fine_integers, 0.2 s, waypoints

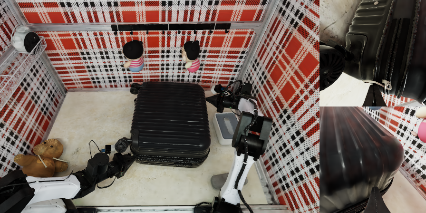R 516 -323 167, 50 80 -34, 87 -47 18, 0. L 220 58 97, 57 -71 -42, 28 -31 91, 0. Camera -122 -67 885, 64 0 -77, -1 -100 -1
51623,-32273,16704,-18606,-12729,-14495,0,22016,5791,9652,19074,6909,4135,0

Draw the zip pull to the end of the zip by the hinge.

51630,-32267,16705,-18624,-12694,-14480,0,22950,6457,9932,19060,5880,3778,0
